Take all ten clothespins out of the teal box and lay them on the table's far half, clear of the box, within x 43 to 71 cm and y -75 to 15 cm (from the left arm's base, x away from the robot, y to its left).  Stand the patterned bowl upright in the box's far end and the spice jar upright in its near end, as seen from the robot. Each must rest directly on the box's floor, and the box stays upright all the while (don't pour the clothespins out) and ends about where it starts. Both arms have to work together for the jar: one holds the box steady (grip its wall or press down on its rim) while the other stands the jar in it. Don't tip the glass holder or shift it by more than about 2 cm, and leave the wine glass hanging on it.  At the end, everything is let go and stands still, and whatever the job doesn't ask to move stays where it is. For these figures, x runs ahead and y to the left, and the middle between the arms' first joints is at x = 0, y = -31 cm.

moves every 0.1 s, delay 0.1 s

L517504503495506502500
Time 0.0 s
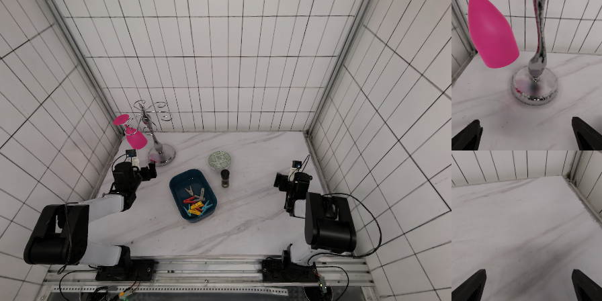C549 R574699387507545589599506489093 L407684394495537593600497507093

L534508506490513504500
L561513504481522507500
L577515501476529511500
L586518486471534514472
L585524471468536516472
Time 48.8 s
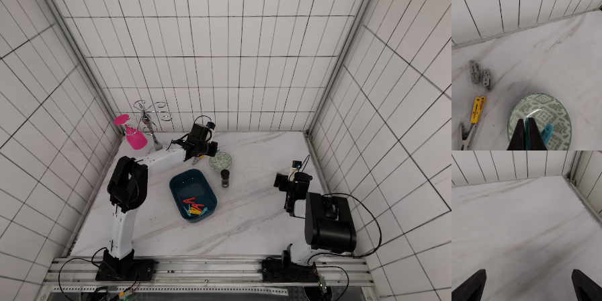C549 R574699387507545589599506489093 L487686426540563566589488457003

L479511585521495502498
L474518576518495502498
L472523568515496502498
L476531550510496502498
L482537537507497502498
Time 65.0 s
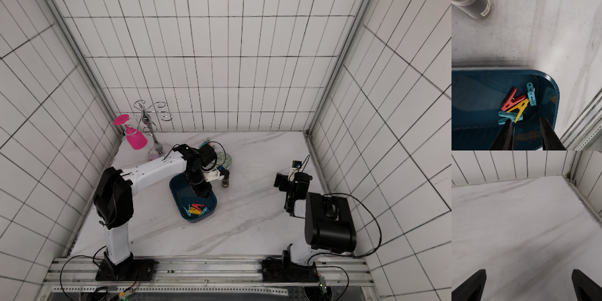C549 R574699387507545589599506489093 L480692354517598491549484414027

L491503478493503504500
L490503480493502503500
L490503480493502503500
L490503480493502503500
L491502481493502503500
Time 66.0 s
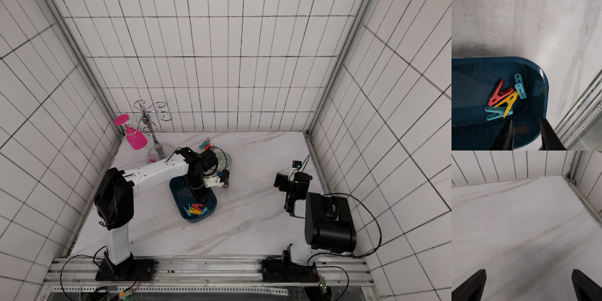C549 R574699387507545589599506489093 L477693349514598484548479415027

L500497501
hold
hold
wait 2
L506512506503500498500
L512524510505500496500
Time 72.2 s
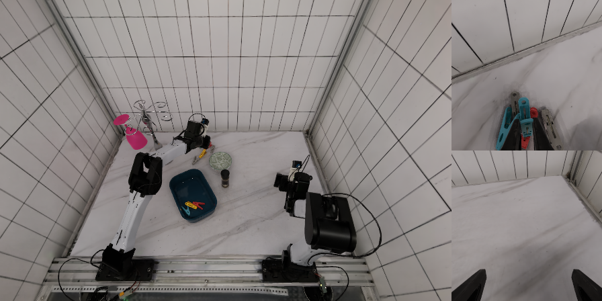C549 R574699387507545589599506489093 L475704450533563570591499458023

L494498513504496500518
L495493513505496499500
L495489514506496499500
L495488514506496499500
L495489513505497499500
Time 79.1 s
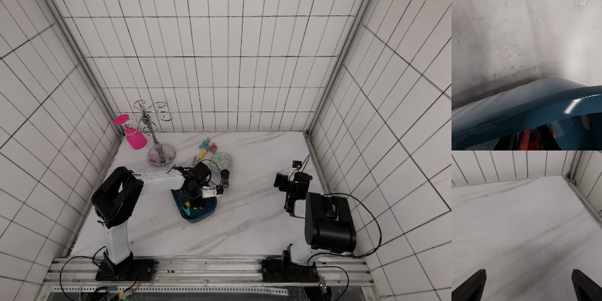C549 R574699387507545589599506489093 L475717359524597504515500401020

hold
hold
hold
L501499500500500499480
L501499500500500499480
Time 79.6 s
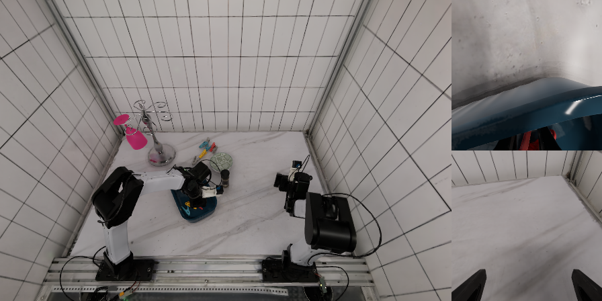C549 R574699387507545589599506489093 L475717359524597504515501401005

L500499500500500500493
hold
hold
hold
L503483504502500498498
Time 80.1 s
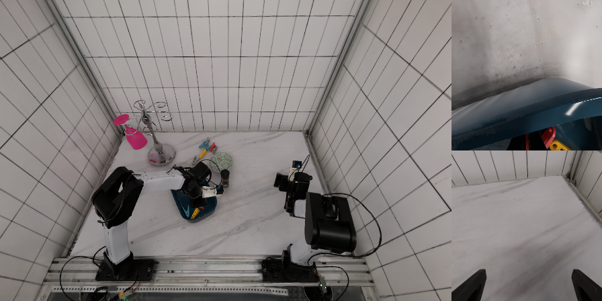C549 R574699387507545589599506489093 L475717359524597504515501401003

L507466508505500495498
L506447507505500496498
L505430505504500496498
L499435499501500498498
L493451491497500502498
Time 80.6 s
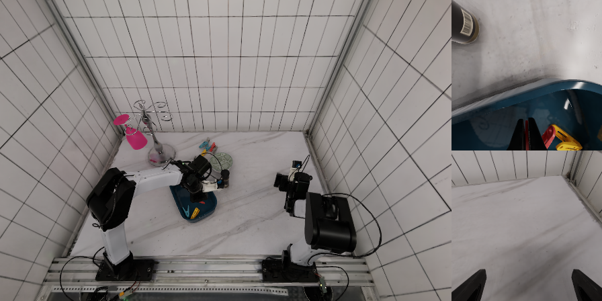C549 R574699387507545589599506489093 L478700363528596509516505401003

L488472485495500504498
L489482485494500504498
L492485489497500502498
L497485495
L499486498
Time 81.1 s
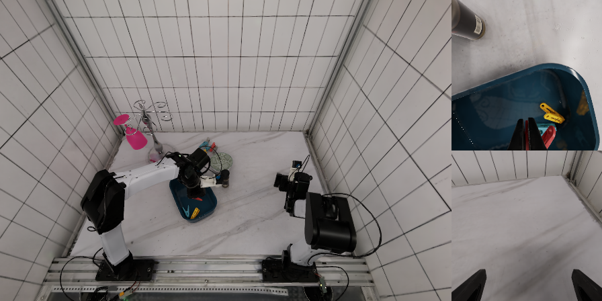C549 R574699387507545589599506489093 L475697359522597503516499401003

L501485499
L501485500502501498498
L502485501502500498498
L502486501502501498498
L501491500
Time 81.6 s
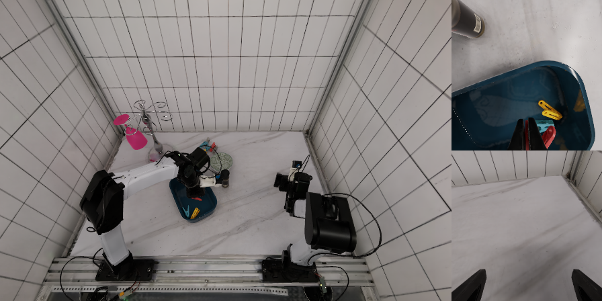C549 R574699387507545589599506489093 L475694359523597504516501401003

L500496499
hold
L500502499
L501502499
hold
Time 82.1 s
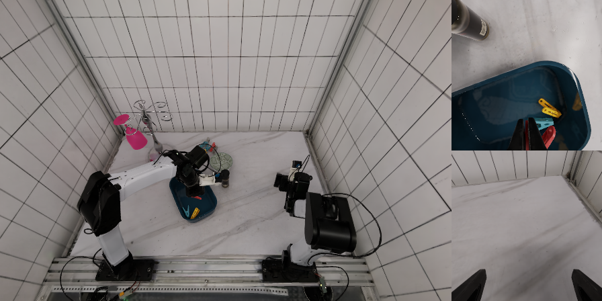C549 R574699387507545589599506489093 L475693359524597505515501401003

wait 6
L507500522505493496498
L512498545510486493498
L520491575515477487498
L525486599519471483498
L520485610520467481498
L515485610520467480498
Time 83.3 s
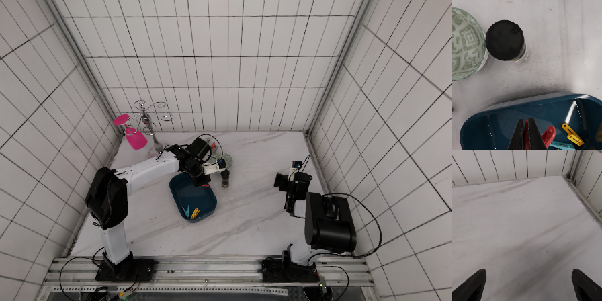C549 R574699387507545589599506489093 L483690381535590525536511407003

L508486608519468480498
L503486608518468479498
L496488608518468478498
L490489608518468477498
L482493605518468476498
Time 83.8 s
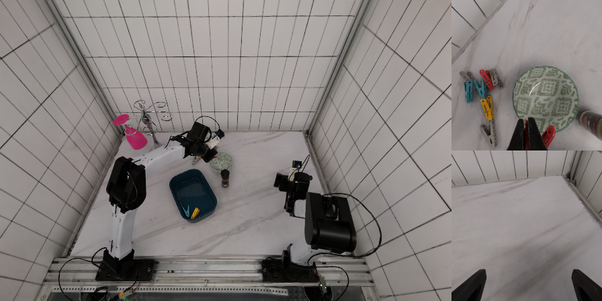C549 R574699387507545589599506489093 L486687422542571557571514431003

L476495604519469475498
L472505593517472477498
L470512585514475479498
L470525566510480484498
L471536551506484489498
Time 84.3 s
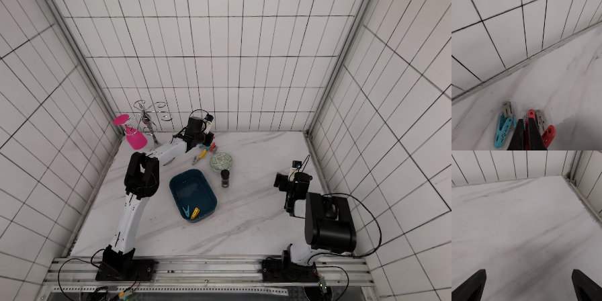C549 R574699387507545589599506489093 L479695452537554576589503454003

L477534532503488494498
L484526521502491496498
L489511514503493497514
L492499513504494497514
L492496513505495498511
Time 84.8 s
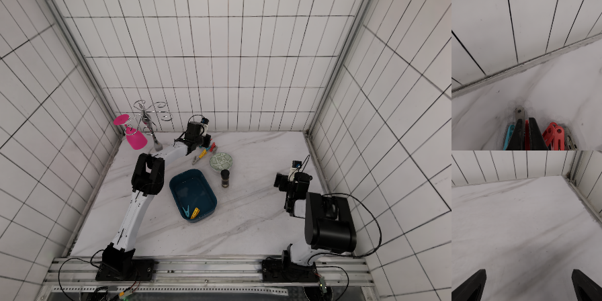C549 R574699387507545589599506489093 L476704455535555576591500458015

L491498512504495498500
L491502510504495499500
L491503510503495499500
L491504509503495499500
L492505507501496500500
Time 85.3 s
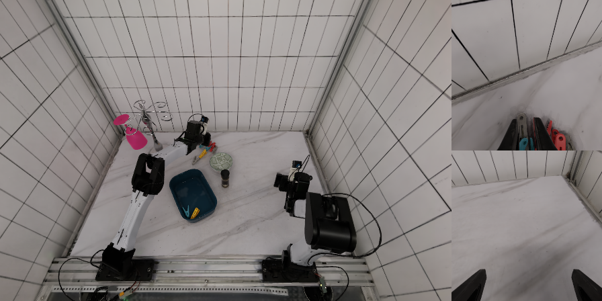C549 R574699387507545589599506489093 L475703458533552579592500461015

L494503504
L497500502
L500497500
L501497500
L501497500
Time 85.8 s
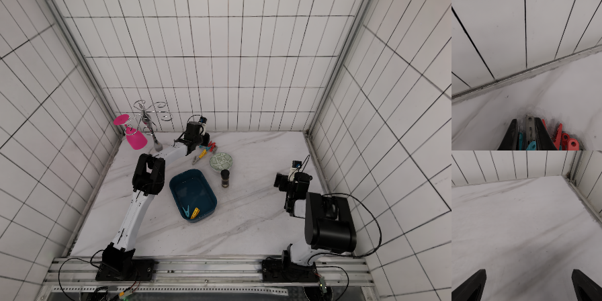C549 R574699387507545589599506489093 L473704459531552580593500463015

L501497499
L501499499
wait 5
L511501483495503501500
L520501467490504502500
L528498443483506503500
L536485425479507504500
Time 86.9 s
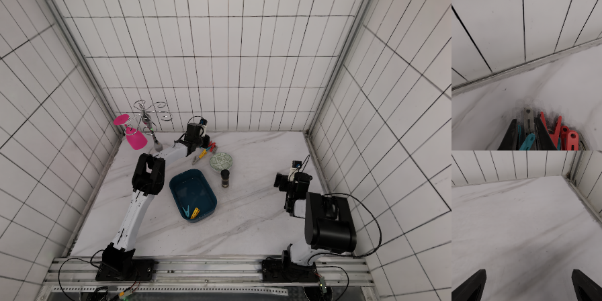C549 R574699387507545589599506489093 L476709449531562572592499461015

L537471415479508504500
L530467412480507504500
L516477409478505506500
L505490406476504508500
L496498404475503510506
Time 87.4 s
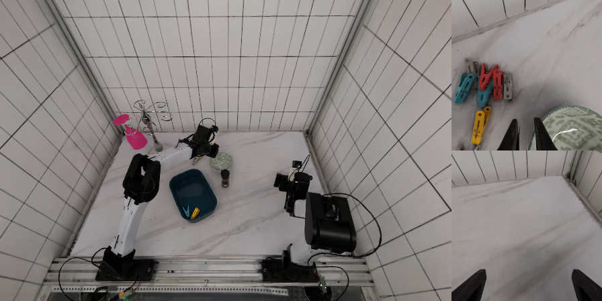C549 R574699387507545589599506489093 L487698421534576555588495453015

L491499402475503511506
L486496401476503512506
L481493402478503512500
L476492408479502512500
L472491414481501512500
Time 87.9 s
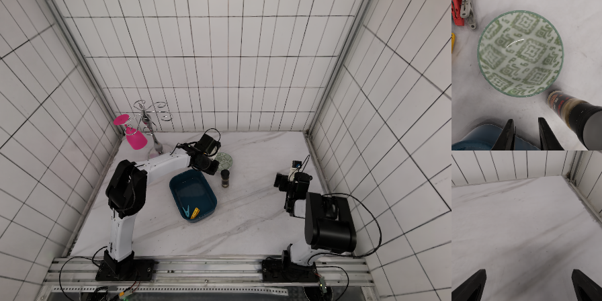C549 R574699387507545589599506489093 L484695384525592530586493449024

L467494415481501514500
L462497410480502516500
L460499415481502516500
L459500422482501516500
L465502441486500514500
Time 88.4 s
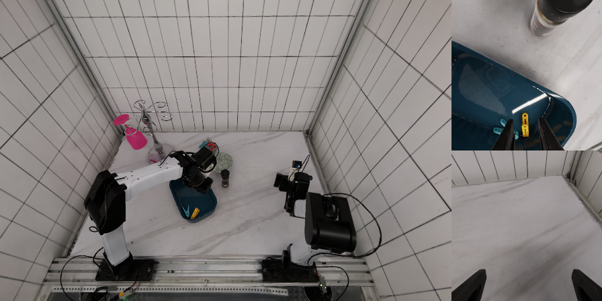C549 R574699387507545589599506489093 L474693357512599512585496447024

L470504456488500512500
L478504470491500509500
L483502479494500507500
L487500483496500505500
L488499485496500504500
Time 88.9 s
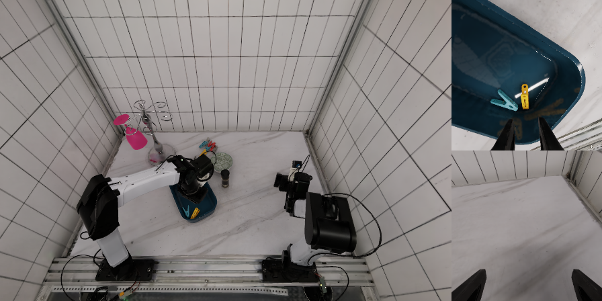C549 R574699387507545589599506489093 L470694352507600506585498447024

L489499486496500504500
L489498486497500504500
L491498488497500504500
L493499491498500503500
L496500496
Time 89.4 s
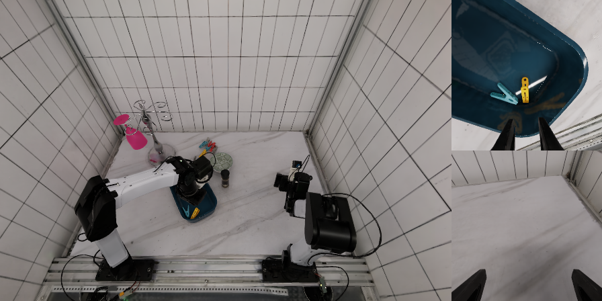C549 R574699387507545589599506489093 L468693349504600504585499447024

L498501499
hold
hold
hold
L505511507503499498500
L509521512504498496500
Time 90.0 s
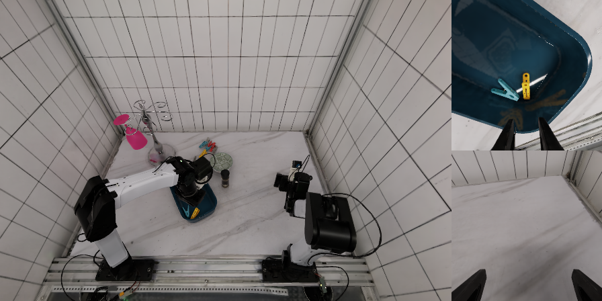C549 R574699387507545589599506489093 L467695348503600503585500448024

L507534510503497496500
L506540508502498497500
L503540506501498499500
L503538505500499500500
L503529506
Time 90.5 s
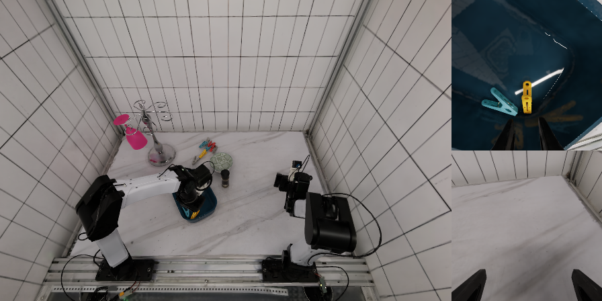C549 R574699387507545589599506489093 L467707347503600504586499449024

L502522505500499500500
L502514505
L502511505
L501510504
L500510504
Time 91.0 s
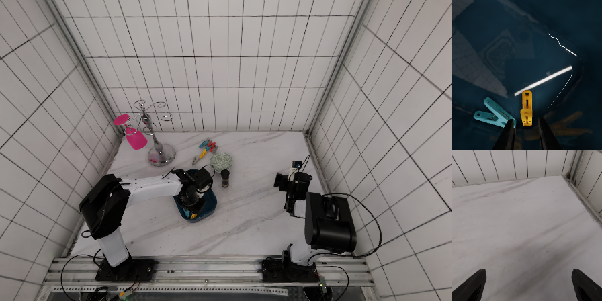C549 R574699387507545589599506489093 L467709348504600505586499449024

L500510503
L500510503
L500508502
L501504502
hold
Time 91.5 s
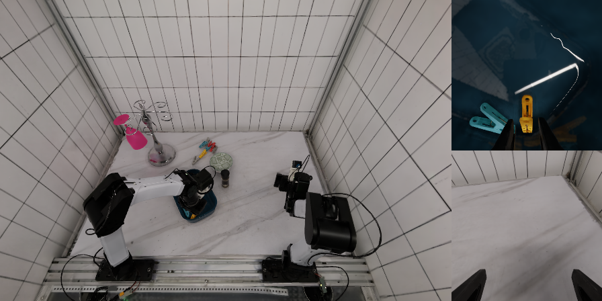C549 R574699387507545589599506489093 L467712348503600504586499449024

hold
hold
hold
L500499500500500500485
L500499500500500500485
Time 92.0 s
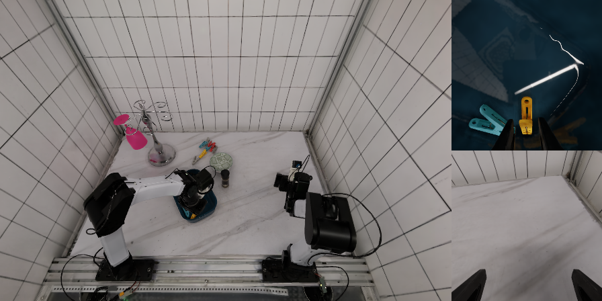C549 R574699387507545589599506489093 L468712348503600504586499449014

L500499501500500500492
hold
hold
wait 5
L503480508503500497489
L505460515506500493489
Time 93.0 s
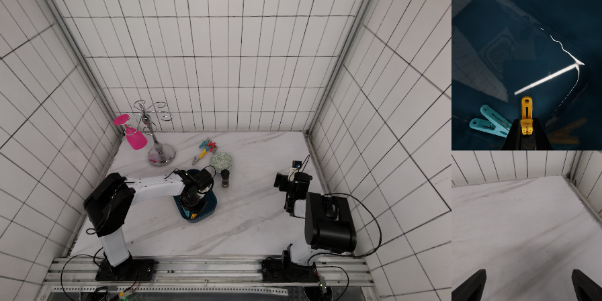C549 R574699387507545589599506489093 L468711349504600505586499450011

L507440533511499490490
L506426545514499487490
L511430565518499485490
L514442578521500484490
L515460584521500486490
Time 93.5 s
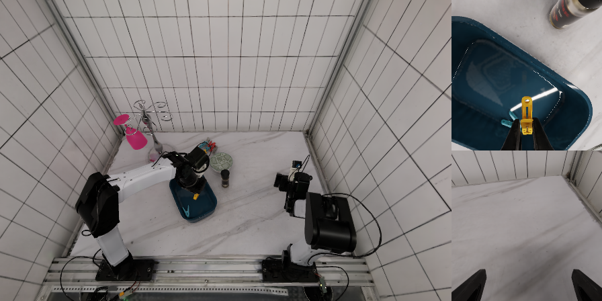C549 R574699387507545589599506489093 L471687374519595526589494455011

L517474588520500488490
L518484590521501489490
L517484592523501489490
L515484594525501488490
L515483597527501488490
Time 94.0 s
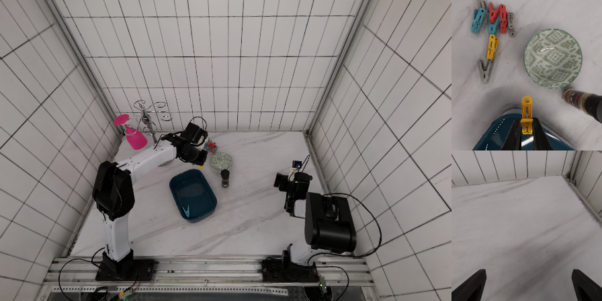C549 R574699387507545589599506489093 L473685405526586545591494459011

L513487597529501489490
L511490596530502490490
L508504588527501493490
L505515582525500494490
L503524566520500496490
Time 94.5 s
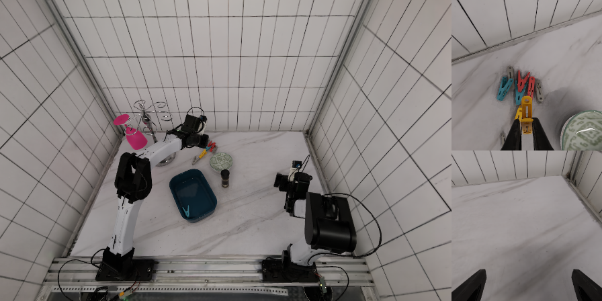C549 R574699387507545589599506489093 L473694442529568567593498462011

L502527553516501497490
L504516535512502498490
L507504523510502498490
L509489514509503498522
L510482511509503497522
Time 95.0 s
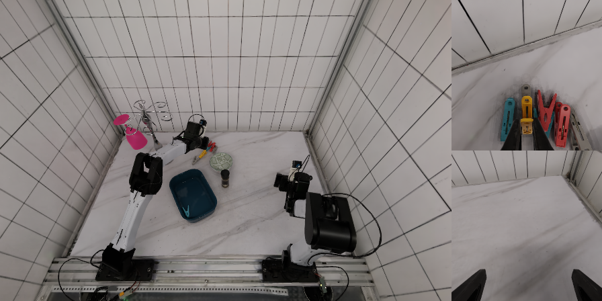C549 R574699387507545589599506489093 L472706451528565570593499464023

L510482510508503497518
L509486508507503498500
L508487507507503498500
L508490506506503498500
L507492505505502499500
